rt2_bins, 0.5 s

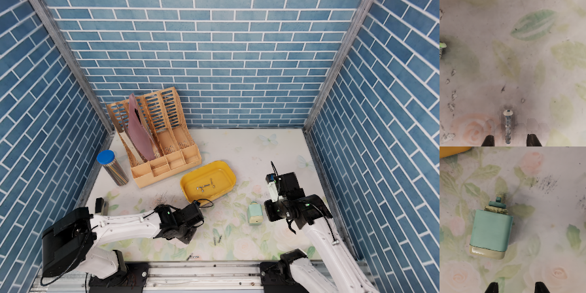R 188 -251 169, 40 11 -91, 27 -96 0, 30. L 148 76 33, 22 -12 -97, -50 -86 -1, 22. Camera -122 -51 901, 63 -1 -77, -1 -100 1

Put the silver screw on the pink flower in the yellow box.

0 128 128 128 128 128 128 174 129 127 120 128 128 128 195
